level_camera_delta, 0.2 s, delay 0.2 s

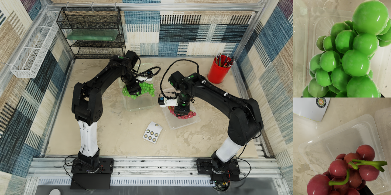R 154 800 430, -7 100 0, 13 1 99, 46. L -64 793 563, 28 96 7, 30 -2 -95, 66. Camera 925, -1 84 54, 100 1 0

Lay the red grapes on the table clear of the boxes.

R499499500500500501493 L501503502500500500494
